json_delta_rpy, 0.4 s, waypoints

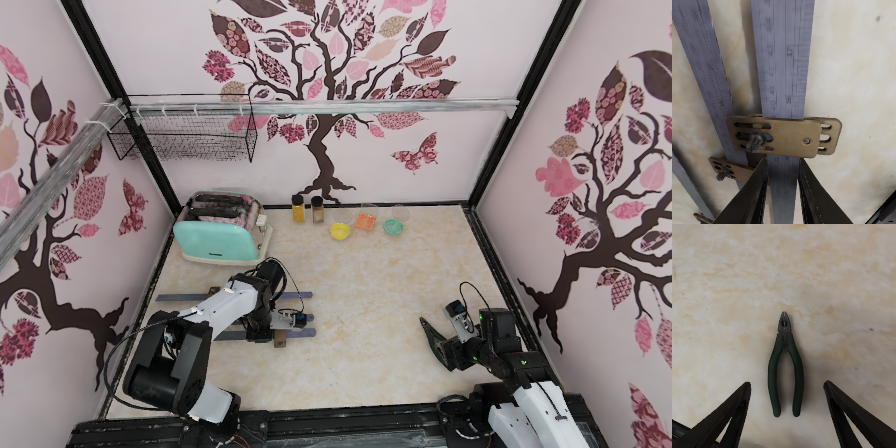R 164 -263 74, 52 23 -82, 39 -92 0, 74. L 215 231 33, 0 -1 -100, -100 -2 0, 27. Camera -147 64 889, 67 -3 -74, -3 -100 2

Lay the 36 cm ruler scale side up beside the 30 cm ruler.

{"right": {"rotation": {"roll": 0.0, "pitch": 0.0, "yaw": 0.1}, "grip": 0.83}, "left": {"position": {"x": -20.6, "y": 7.2, "z": -11.8}, "rotation": {"roll": 1.0, "pitch": 5.6, "yaw": -0.1}, "grip": 0.00}}
